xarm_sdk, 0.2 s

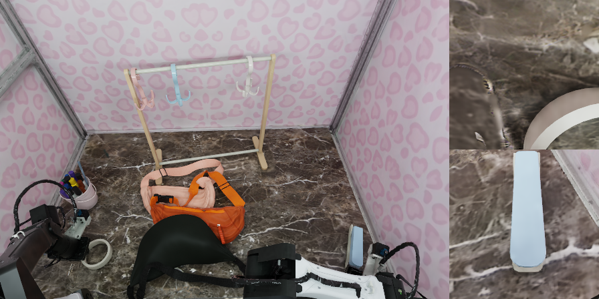R 80 -439 90, 58 -25 -78, -40 -91 -1, 67. L 189 387 26, 19 -2 -98, -7 -100 1, 10. Camera -111 -68 871, 65 -1 -76, -2 -100 -1
right.set_servo_cartesian([79.6, -439.2, 90.5, -179.5, -38.8, -24.1])
right.set_gripper_position(579)
left.set_servo_cartesian([189.0, 386.5, 26.3, 179.4, -11.1, -4.1])
left.set_gripper_position(87)

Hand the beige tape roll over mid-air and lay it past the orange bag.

right.set_servo_cartesian([87.0, -443.5, 86.2, -179.7, -38.7, -24.1])
right.set_gripper_position(588)
left.set_servo_cartesian([188.9, 386.4, 25.9, 179.3, -11.0, -4.1])
left.set_gripper_position(0)
